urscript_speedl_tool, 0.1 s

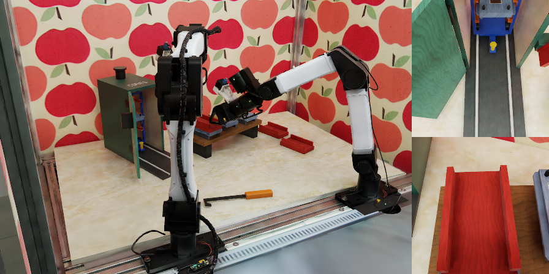R 50 474 1275, -58 58 57, 70 0 71, 84. L -116 337 1136, -50 71 49, 71 1 71, 79. Camera 632, 0 40 92, 100 0 0

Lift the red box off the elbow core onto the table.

speedl(in_tool([0.026, -0.002, 0.062, 0.03, -0.02, -0.05]), a=5) # right
rq_move(23) # right
speedl(in_tool([0.000, 0.000, 0.000, 0.00, 0.00, 0.00]), a=5) # left
rq_move(40) # left
